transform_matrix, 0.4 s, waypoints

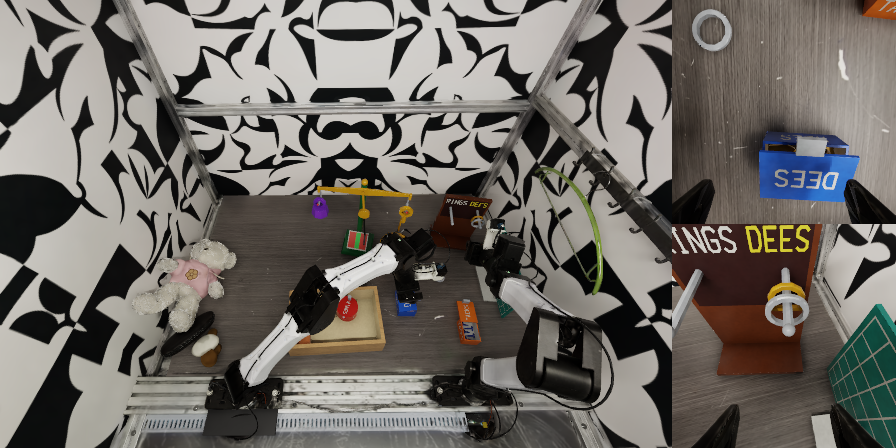R 387 -406 146, 83 -17 -53, -20 -98 1, 60. L 275 -173 84, 1 -34 -94, -100 -2 0, 88. Camera -123 63 903, 62 -1 -78, -1 -100 0
right matrix: 0.525 -0.201 0.827 0.387 -0.101 -0.979 -0.174 -0.406 0.845 0.008 -0.535 0.146; gripper: 0.060
left matrix: 0.021 -1.000 0.005 0.275 -0.939 -0.021 -0.344 -0.173 0.344 0.002 -0.939 0.084; gripper: 0.088

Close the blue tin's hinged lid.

right matrix: 0.493 -0.193 0.849 0.413 -0.094 -0.981 -0.168 -0.415 0.865 0.003 -0.501 0.156; gripper: 0.059
left matrix: 0.005 -1.000 -0.001 0.273 -0.930 -0.004 -0.367 -0.176 0.367 0.003 -0.930 0.084; gripper: 0.089
